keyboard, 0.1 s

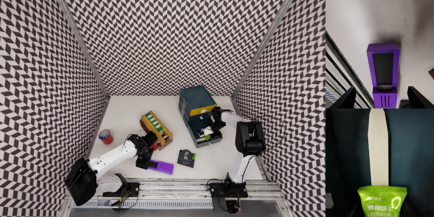R 328 874 438, -15 98 -9, -25 5 97, 56. L -97 816 249, 11 99 -4, 28 1 96, 67. Camera 901, -1 78 62, 100 1 0

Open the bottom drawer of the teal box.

-
